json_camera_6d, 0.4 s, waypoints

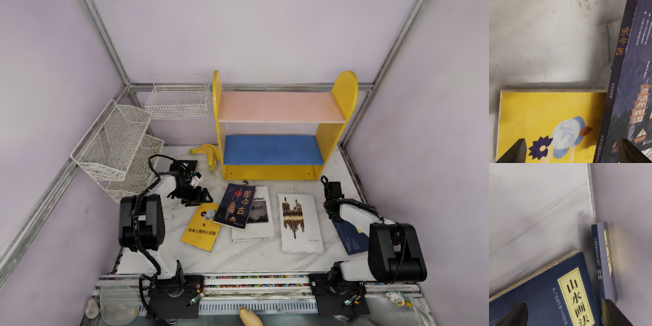R 454 210 895, 65 21 73, 75 -31 -58, 55. L -182 174 916, 56 43 71, 83 -26 -49, 68. Camera 893, 0 -63 -78
{"right": {"position": [0.454, 0.210, 0.895], "rotation": [-0.104, -0.926, 0.364, 0.749, -0.314, -0.583], "gripper": 0.055}, "left": {"position": [-0.182, 0.174, 0.916], "rotation": [0.025, -0.862, 0.506, 0.830, -0.264, -0.491], "gripper": 0.068}}

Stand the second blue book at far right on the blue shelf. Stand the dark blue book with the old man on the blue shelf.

{"right": {"position": [0.497, 0.239, 0.870], "rotation": [-0.012, -0.766, 0.643, 0.575, -0.531, -0.622], "gripper": 0.044}, "left": {"position": [-0.143, 0.155, 0.916], "rotation": [0.220, -0.767, 0.603, 0.611, -0.374, -0.698], "gripper": 0.060}}
